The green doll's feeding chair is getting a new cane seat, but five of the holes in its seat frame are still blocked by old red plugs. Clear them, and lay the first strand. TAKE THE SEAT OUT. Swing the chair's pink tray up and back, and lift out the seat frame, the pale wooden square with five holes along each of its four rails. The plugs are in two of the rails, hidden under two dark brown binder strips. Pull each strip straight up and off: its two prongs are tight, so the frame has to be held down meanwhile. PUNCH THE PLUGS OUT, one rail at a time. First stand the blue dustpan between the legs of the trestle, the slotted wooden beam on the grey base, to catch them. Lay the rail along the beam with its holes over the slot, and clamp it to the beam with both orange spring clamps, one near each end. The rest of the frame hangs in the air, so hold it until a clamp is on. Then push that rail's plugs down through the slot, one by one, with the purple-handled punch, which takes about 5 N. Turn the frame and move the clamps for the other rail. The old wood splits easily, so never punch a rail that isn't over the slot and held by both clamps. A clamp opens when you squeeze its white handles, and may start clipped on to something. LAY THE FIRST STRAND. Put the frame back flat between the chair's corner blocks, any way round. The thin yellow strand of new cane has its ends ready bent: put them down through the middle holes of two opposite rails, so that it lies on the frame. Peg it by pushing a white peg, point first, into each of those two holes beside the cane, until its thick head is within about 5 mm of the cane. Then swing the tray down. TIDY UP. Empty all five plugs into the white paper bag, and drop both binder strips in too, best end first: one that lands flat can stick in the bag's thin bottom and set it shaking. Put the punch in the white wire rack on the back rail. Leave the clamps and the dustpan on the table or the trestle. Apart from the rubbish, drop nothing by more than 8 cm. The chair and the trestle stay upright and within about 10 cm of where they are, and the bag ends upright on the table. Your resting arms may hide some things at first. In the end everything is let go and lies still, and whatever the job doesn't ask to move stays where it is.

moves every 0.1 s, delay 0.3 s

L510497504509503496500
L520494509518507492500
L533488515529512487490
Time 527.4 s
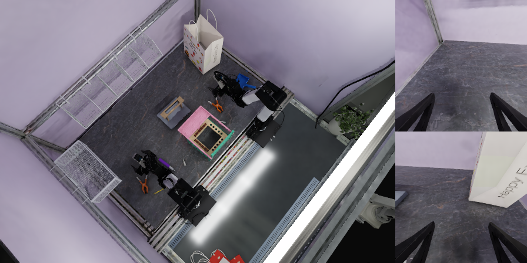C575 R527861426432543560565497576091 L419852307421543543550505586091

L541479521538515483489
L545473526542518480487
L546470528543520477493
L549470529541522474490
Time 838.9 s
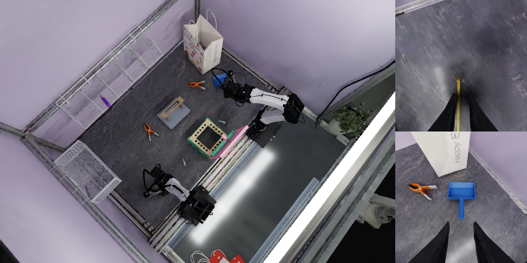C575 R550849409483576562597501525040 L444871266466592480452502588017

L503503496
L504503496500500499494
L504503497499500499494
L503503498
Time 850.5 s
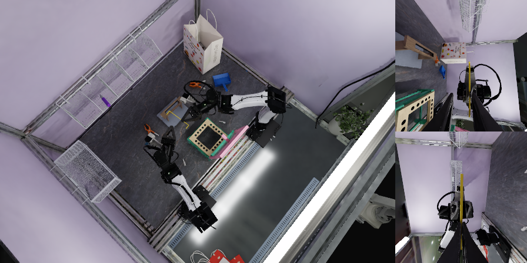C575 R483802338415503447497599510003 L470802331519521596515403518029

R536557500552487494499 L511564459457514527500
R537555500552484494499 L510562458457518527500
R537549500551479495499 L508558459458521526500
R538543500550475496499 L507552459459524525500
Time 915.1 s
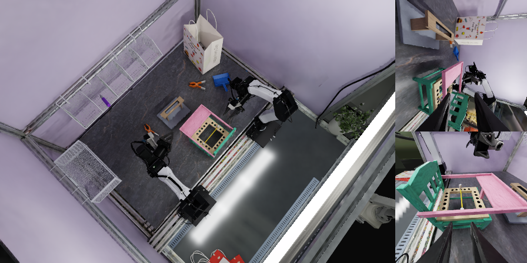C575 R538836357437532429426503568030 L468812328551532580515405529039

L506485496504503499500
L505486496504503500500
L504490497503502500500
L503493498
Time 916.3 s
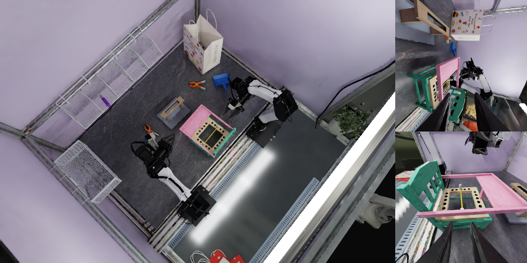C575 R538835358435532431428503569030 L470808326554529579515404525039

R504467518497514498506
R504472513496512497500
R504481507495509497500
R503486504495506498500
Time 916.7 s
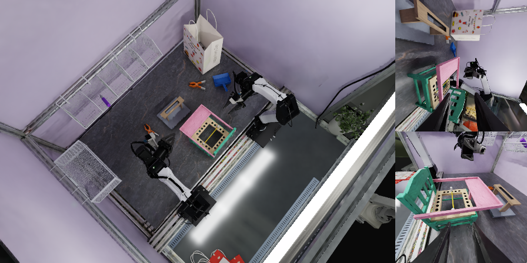C575 R538826367425533442438498579037 L470808326554529579515404525039

R502492501496504498500
R501494499497502499500
R501496498
R501496498
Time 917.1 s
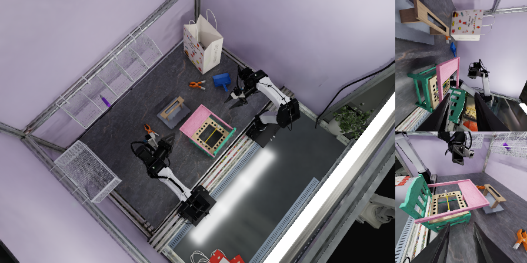C575 R539822369422533447444501583038 L470808326554529579515404525039

R501496498
R501496498
R501496498
R500497499
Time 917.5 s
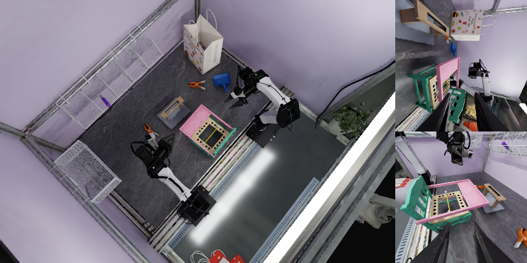C575 R539822369422533447445503583038 L470808326554529579515404525039

R500498499
hold
hold
hold
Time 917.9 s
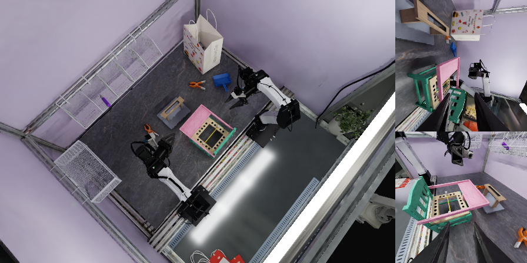C575 R539821369422533447445503584038 L470808326554529579515404525039

hold
hold
hold
hold
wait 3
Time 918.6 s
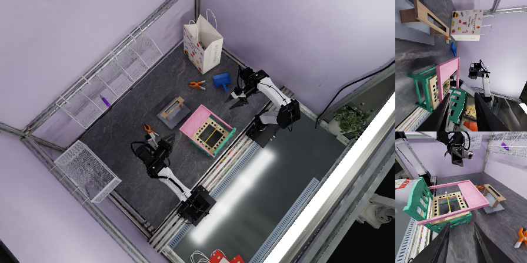C575 R539821369421532447445503584038 L470808326554529579515404525039

hold
hold
hold
hold
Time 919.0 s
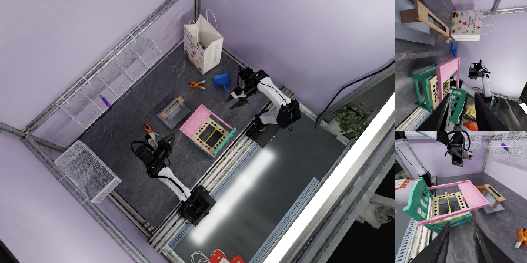C575 R539821369421532447445503584038 L470808326554529579515404525039

done
